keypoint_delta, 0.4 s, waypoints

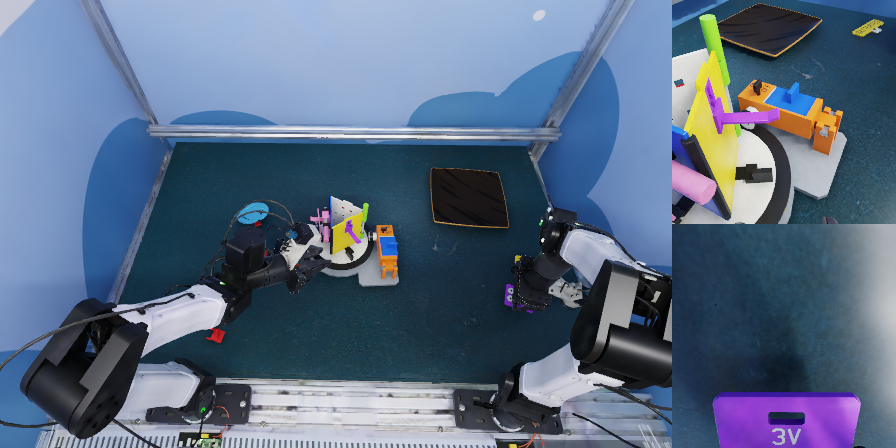R 416 799 351, 0 100 2, -31 2 -95, 53. L -33 702 398, 82 35 45, 48 0 -88, 29. Camera 847, 0 82 57, 100 0 0

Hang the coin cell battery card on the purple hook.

R426464484500480537556504567 L500499500503500497498500505
